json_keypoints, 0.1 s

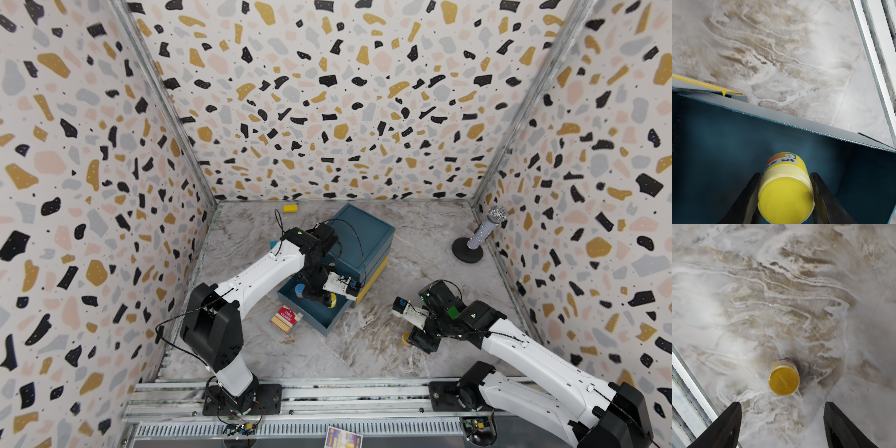R 147 -166 88, 19 31 -93, 85 -53 0, 57. L 222 71 147, -15 -33 -93, -93 36 3, 35. Camera -121 67 885, 64 -2 -77, -1 -100 1
{"right": {"points": [123.8, -203.6, 199.8, 114.5, -146.1, 88.1, 179.5, -186.8, 88.1]}, "left": {"points": [240.2, 110.7, 259.0, 196.3, 80.4, 148.0, 247.3, 60.9, 146.6]}}

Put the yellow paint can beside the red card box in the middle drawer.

{"right": {"points": [126.6, -200.9, 192.2, 118.8, -142.2, 80.9, 184.3, -183.3, 81.5]}, "left": {"points": [242.9, 108.7, 225.0, 216.9, 71.2, 113.6, 235.5, 63.9, 113.5]}}
